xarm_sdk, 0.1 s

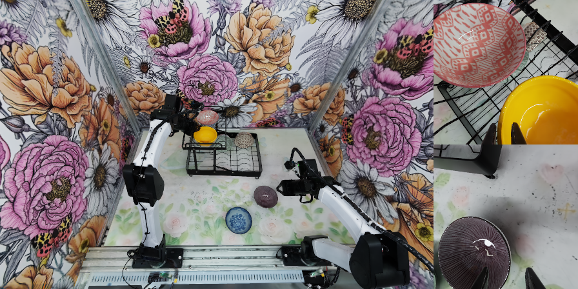R 256 -237 112, 37 32 -87, 15 -95 -28, 33. L 496 156 270, 46 -54 -71, -69 -72 10, 12. Camera -129 70 892, 64 -1 -77, -1 -100 0
right.set_servo_cartesian([255.5, -237.3, 111.6, -162.1, -23.6, 1.7])
right.set_gripper_position(298)
left.set_servo_cartesian([496.2, 155.8, 269.8, 171.9, -44.4, -38.1])
left.set_gripper_position(110)

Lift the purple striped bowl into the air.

right.set_servo_cartesian([255.5, -237.3, 111.5, -162.1, -23.5, 1.7])
right.set_gripper_position(308)
left.set_servo_cartesian([496.0, 155.7, 270.0, 171.7, -44.5, -37.9])
left.set_gripper_position(186)
